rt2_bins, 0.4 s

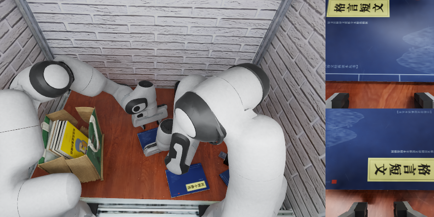R 316 -59 25, 14 7 -99, 39 -92 0, 29. L 471 10 19, -16 -7 -98, -39 92 -1, 75. Camera -115 -40 891, 63 -1 -78, 1 -100 3

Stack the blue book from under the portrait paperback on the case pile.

0 128 127 129 128 129 131 157 128 128 128 128 128 128 1
